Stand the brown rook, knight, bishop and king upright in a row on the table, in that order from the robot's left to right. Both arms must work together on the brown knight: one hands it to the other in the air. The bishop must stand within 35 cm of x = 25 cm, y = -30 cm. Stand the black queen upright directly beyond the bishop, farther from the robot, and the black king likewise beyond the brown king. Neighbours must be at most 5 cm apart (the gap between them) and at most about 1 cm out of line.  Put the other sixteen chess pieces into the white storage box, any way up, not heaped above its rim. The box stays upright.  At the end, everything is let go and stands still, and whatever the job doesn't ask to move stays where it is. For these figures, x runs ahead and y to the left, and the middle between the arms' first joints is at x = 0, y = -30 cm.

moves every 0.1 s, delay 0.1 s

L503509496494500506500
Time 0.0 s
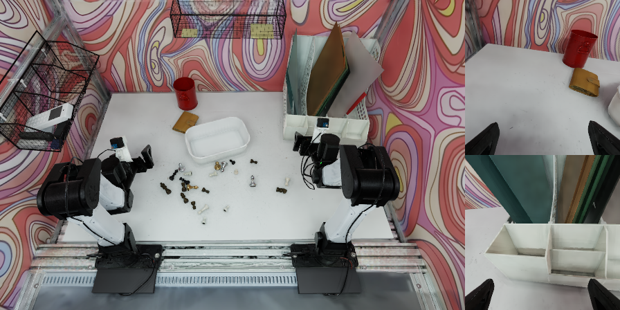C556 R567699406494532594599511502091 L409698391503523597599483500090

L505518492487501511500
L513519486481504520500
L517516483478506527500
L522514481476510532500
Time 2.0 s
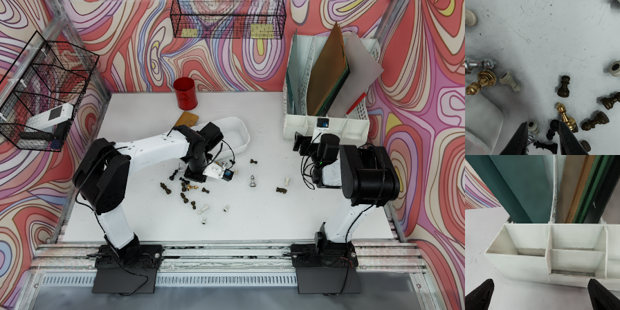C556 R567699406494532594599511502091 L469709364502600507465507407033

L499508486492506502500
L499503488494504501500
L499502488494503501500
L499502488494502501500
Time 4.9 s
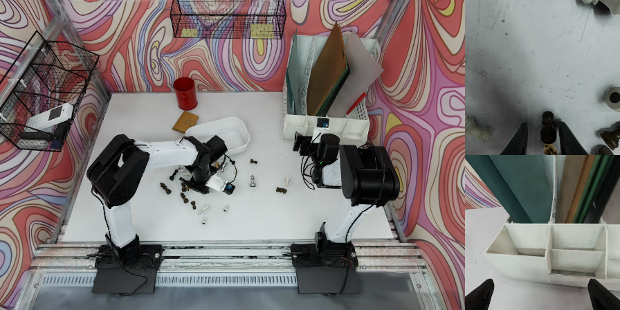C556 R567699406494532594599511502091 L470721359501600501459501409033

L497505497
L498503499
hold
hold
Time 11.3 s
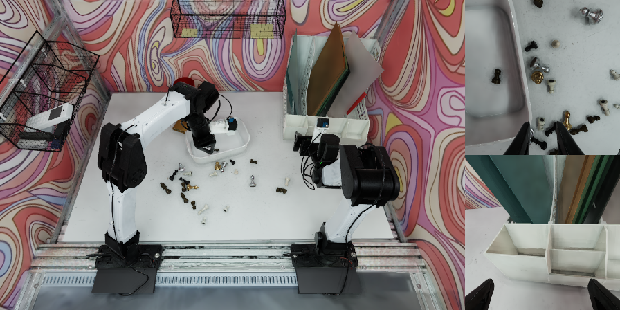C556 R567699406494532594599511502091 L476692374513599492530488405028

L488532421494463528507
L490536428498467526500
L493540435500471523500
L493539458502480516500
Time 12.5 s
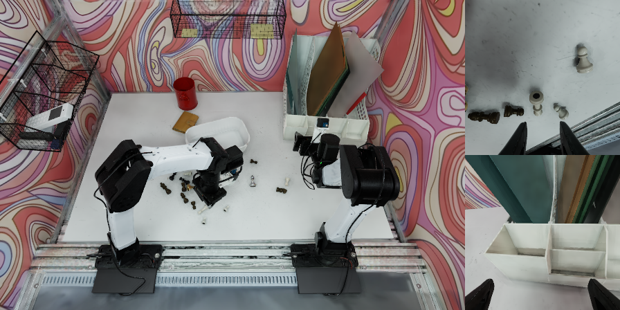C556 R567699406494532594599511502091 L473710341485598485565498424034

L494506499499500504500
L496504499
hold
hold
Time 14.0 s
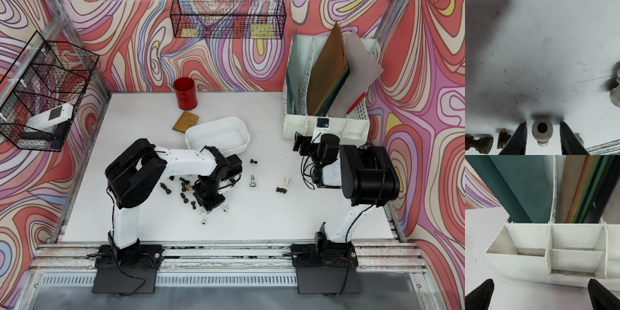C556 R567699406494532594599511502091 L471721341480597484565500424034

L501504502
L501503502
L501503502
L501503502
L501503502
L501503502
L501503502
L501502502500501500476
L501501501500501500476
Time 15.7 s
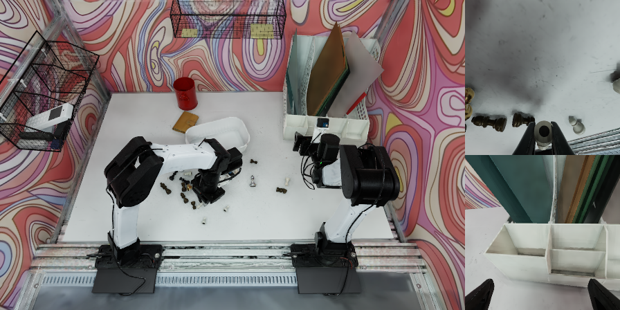C556 R567699406494532594599511502091 L471711349478597487575508434017

L487439570528455502500
L486444572529452501500
L487453574529450498500
L488461578529449496500
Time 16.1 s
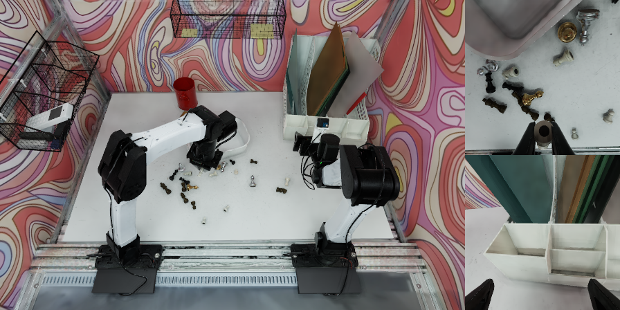C556 R567699406494532594599511502091 L470693373483598508596518480017

L490476582529449493500
L492486585530450489500
L496511573527460489500
L500532561524469489500
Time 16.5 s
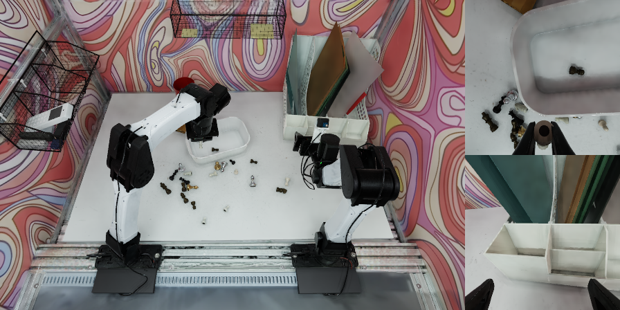C556 R567699406494532594599511502091 L467691397482595524595510531017

L503551540517481492500
L503563526511488495500
L503553516507494497500
L503538511506497499500
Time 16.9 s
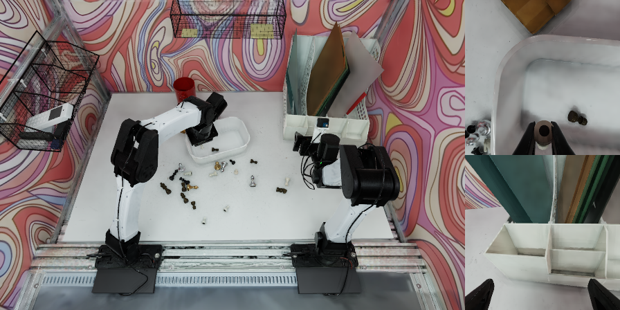C556 R567699406494532594599511502091 L465711402481594527589505546017

L504515511506498498500
L505501512507499498500
L504495512506499499500
L503496509505499499500
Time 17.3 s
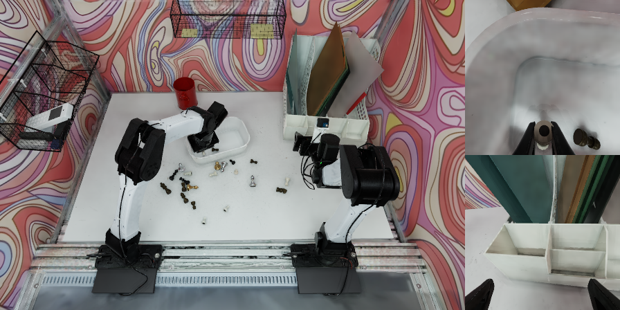C556 R567699406494532594599511502091 L465716403482594529588503547017

L501496507504499500500
L501496507504499500500
L501497505503499500500
L500497504
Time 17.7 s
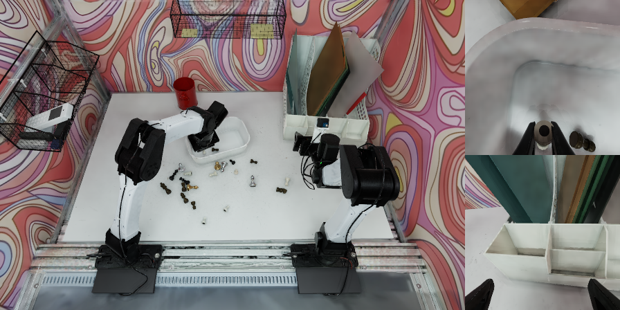C556 R567699406494532594599511502091 L466716404482593531588502547017

L500498502
L500498501
L501498501
hold
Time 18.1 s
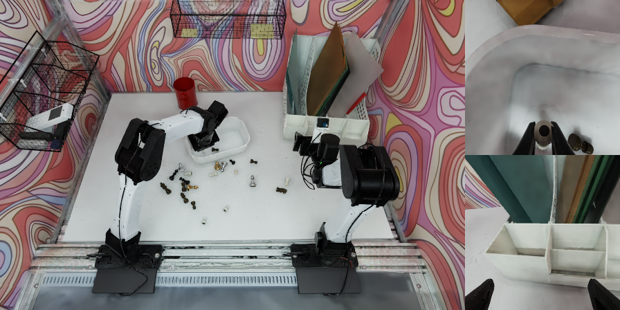C556 R567699406494532594599511502091 L465715405481593531588501548017

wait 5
L500499499499501500515
L498500497498501501515
L496487493497501502510
L495473490495502503500
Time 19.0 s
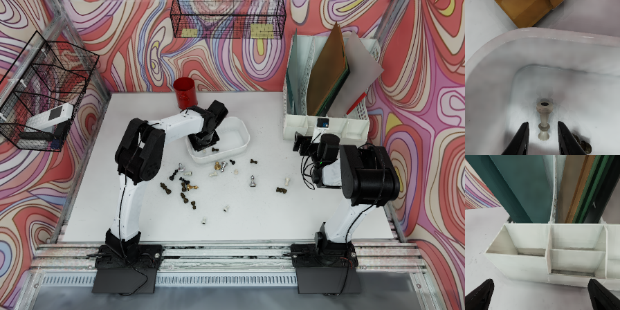C556 R567699406494532594599511502091 L465715405481593531588502548031

L496449489494510503500
L496430488493517503500
L489436478488538503500
L483447468483555503500
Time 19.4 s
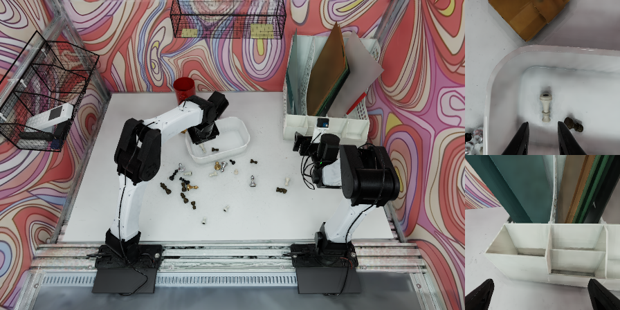C556 R567699406494532594599511502091 L466700405482594531593506536031

L473472457479569503500
L470492452477577503500
L472508450479580501500
L476512453483581498500
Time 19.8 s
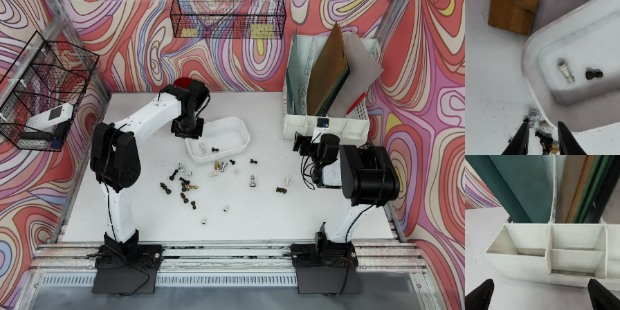C556 R567699406494532594599511502091 L454694394493598518596512473031

L483519463489567494500
L489525474495554492500
L498530484498534492500
L503532489498519493500
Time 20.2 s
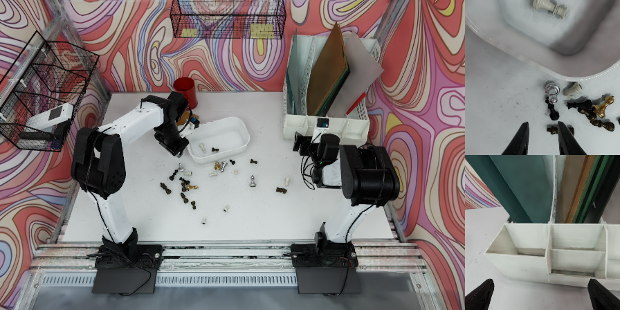C556 R567699406494532594599511502091 L444703383500600504569503427031

L508518496501510493500
L509508500502505494500
L508503500501503494500
L508501498500503495500
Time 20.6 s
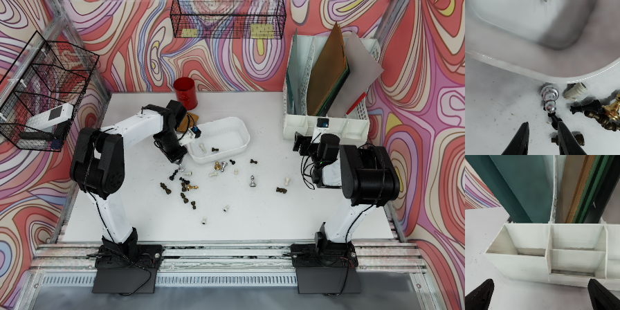C556 R567699406494532594599511502091 L444707383502600505564503423031

L507501496499503495500
L506502495499502495500
L505502495499502496500
L503500496499501497500
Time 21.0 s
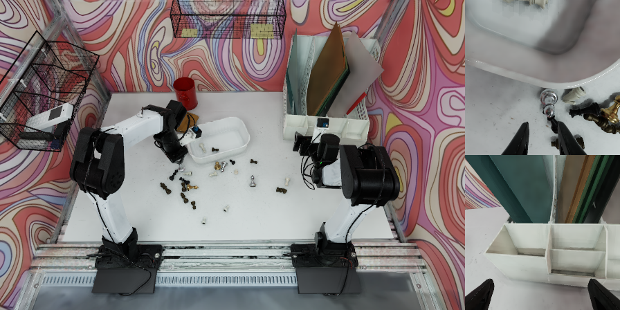C556 R567699406494532594599511502091 L446708382504600504563501422031

L502497499
L501496500
L500497501
L499497501
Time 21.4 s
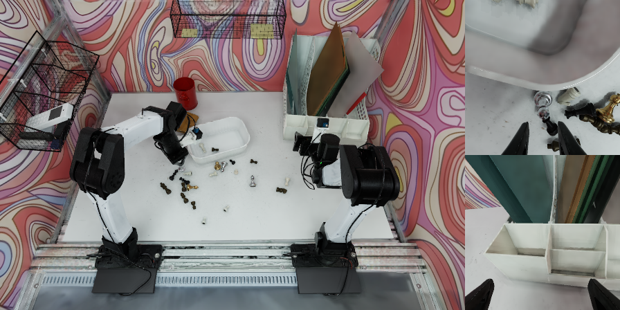C556 R567699406494532594599511502091 L446708382506600503562499422031

L499497501
L499498501
hold
hold
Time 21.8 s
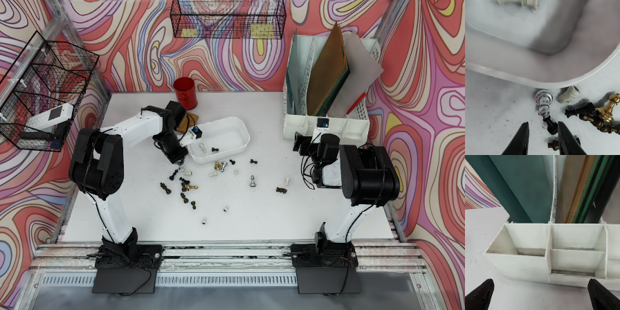C556 R567699406494532594599511502091 L446708382506600504562499422031

hold
L501508502501500500500
L501516503502500500500
L501523501
L500527499
L500521499499500501500
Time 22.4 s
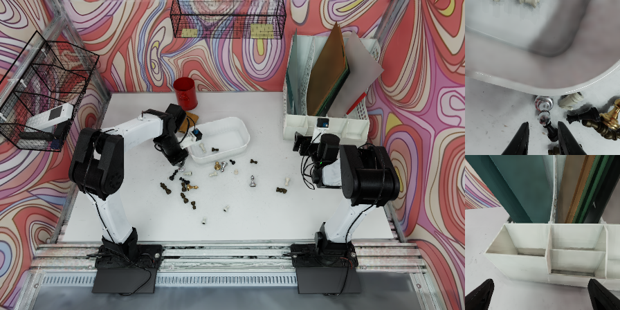C556 R567699406494532594599511502091 L446712382507600506562500422031

L500517499
L500513500
L500513499
L500512497497500502500
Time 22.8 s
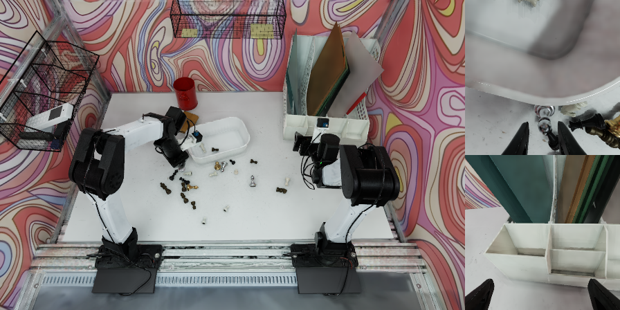C556 R567699406494532594599511502091 L446713382508599507562501422031

L499512497497500502500
L499512497497500502500
L499512497497500502500
L499511497497500502500
L499508497
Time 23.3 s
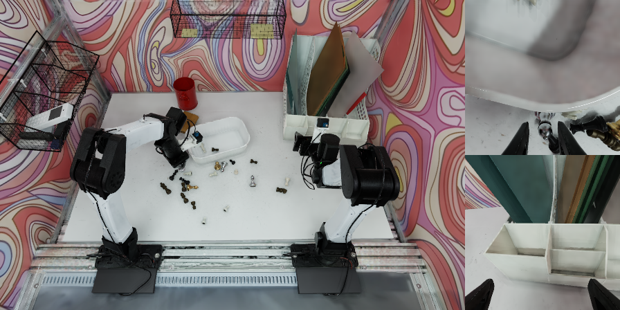C556 R567699406494532594599511502091 L446715382507600505562500422031

L498504499
hold
hold
hold
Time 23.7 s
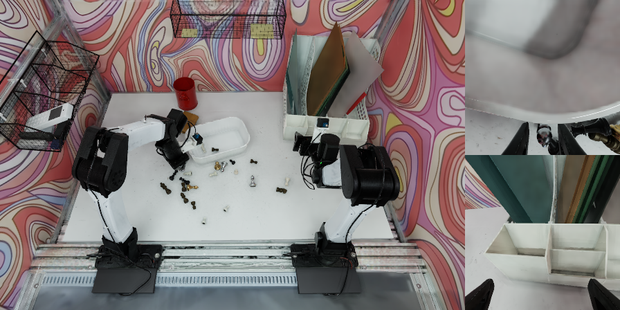C556 R567699406494532594599511502091 L446716382506600505562500422031

hold
L500500500500500500476
L500500500500500500476
L500500498499500500488
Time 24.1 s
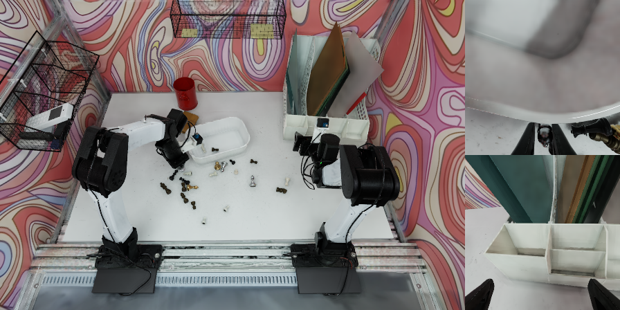C556 R567699406494532594599511502091 L446716382506600505562500422012

L499500496498500500495
L498486492496500501495
L497471488494500501500
L501441492496500499490
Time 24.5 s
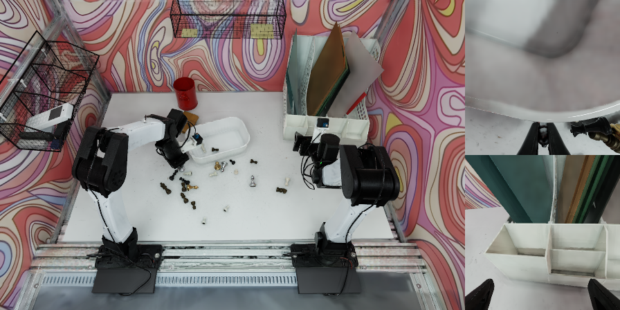C556 R567699406494532594599511502091 L445715380505600502562499422012

L505415499500500497490
L520399516508499489490
L531395526514499483490
L550415543521500474490
